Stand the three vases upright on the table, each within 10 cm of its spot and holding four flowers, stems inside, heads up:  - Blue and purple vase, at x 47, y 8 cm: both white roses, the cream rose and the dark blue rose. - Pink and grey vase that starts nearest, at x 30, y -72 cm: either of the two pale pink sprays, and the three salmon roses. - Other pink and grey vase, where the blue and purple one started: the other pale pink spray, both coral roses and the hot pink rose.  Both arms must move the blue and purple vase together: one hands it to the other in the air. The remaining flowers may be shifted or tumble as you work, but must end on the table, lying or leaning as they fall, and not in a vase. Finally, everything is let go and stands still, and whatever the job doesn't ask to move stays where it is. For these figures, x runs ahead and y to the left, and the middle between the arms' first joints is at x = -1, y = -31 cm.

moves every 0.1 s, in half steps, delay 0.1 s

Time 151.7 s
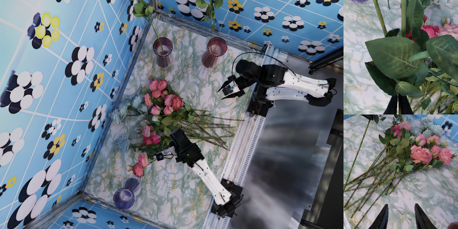C586 R561746290434566463449498586035 L503760222461592489471499596004

hold
L500504500
L501504502
L501504502
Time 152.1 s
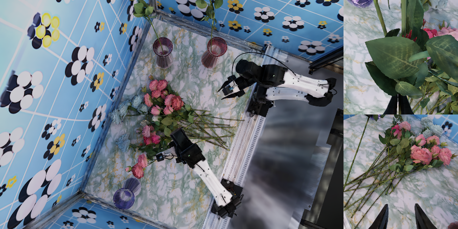C586 R561746290434566463449498586035 L502758222460591489471499596004

L499504503
L499504503
L499504503
L499504503
L499504503
L499504503
L501504502
L501506502
L501506502
L491508486504508498497
L484510472505516497497
L473512449510530497497
L462500432517540498497
L467486456517534503497
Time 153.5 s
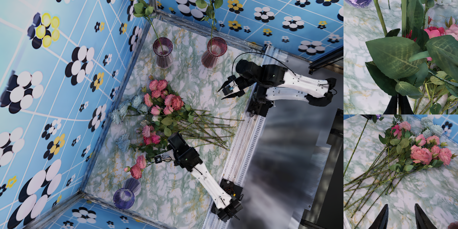C586 R561746290434566463449498586035 L500762216462592490477501597004

L466486466520542504497
L463496469521548503497
L475506472516542501497
L467498460517544503497
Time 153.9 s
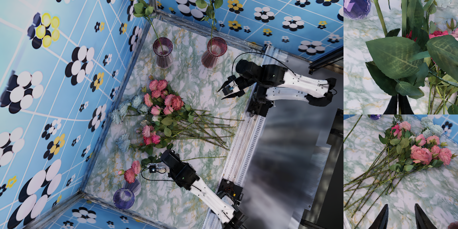C586 R561746290434566463449498586035 L495762206463593501491495599004

L463492465522550505497
L473492477520544504497
L472504474517540503497
L475516481519544502497
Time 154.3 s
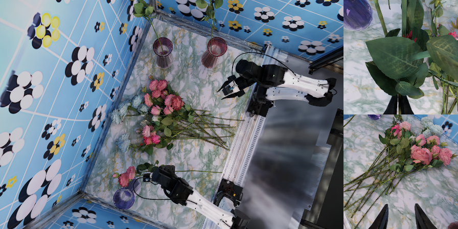C586 R561746290434566463449498586035 L490763196465593511505490599004

L480544490516538497497
L479564494512528492497
L486556513511522495497
L490568520509516491497
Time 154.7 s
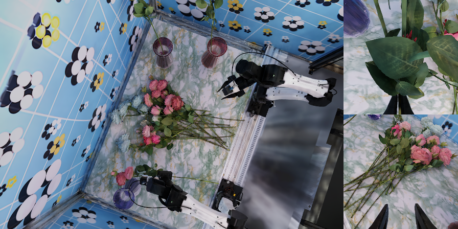C586 R561746290434566463449498586035 L487768192469594518516486598004

L491568518509512491497
L488560512507508492497
L491560509507506492497
L493550508506504495497
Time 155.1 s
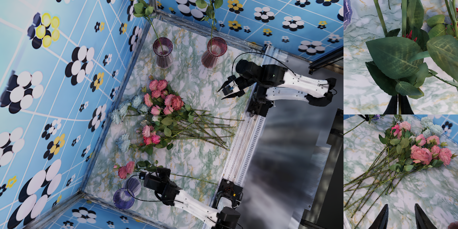C586 R561746290434566463449498586035 L486780194478596519521485597004

L493544508507504497497
L495532507508504498497
L496528506508502498497
L498526505508502498497
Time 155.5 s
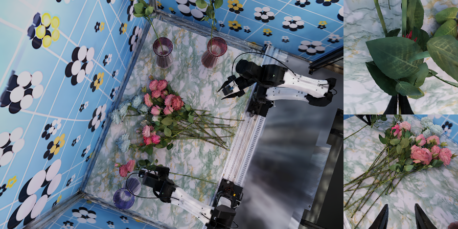C586 R561746290434566463449498586035 L485785194481596519521485597004

L498528505508502498497
L500530504507502497497
L500524504508502498497
L500522504508502498497
